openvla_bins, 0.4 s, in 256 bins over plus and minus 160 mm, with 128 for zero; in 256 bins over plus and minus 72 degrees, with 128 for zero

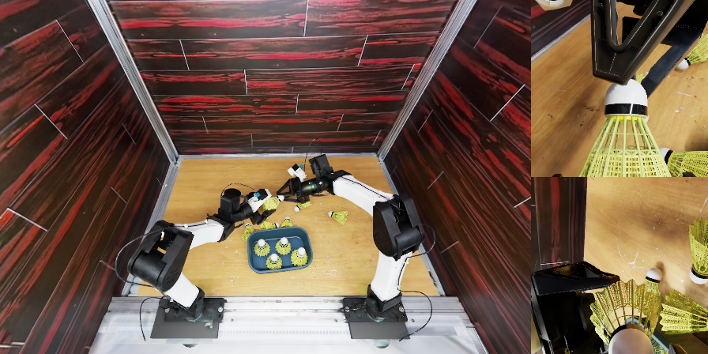R 69 74 853, -87 32 39, 49 43 75, 55. L 12 108 863, 81 -18 56, 48 76 -45, 62. Camera 884, -2 -63 -77

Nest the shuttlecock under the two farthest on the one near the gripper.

129 128 128 128 128 128 108 128 128 128 128 128 128 164
